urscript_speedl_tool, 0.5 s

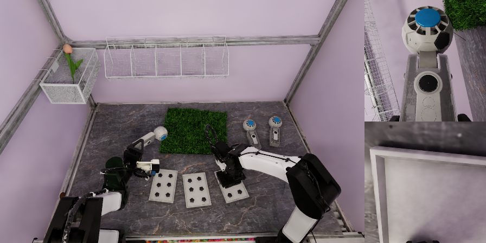R 191 859 361, 1 100 -1, 94 -1 34, 18. L -181 729 478, 29 12 95, -24 97 -5, 46. Camera 878, -1 77 64, 100 1 0

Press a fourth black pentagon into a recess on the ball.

speedl(in_tool([0.088, -0.055, -0.133, 0.38, -0.03, 0.54]), a=5) # right
rq_move(224) # right
speedl(in_tool([0.000, 0.000, 0.000, 0.00, 0.00, 0.00]), a=5) # left
rq_move(254) # left
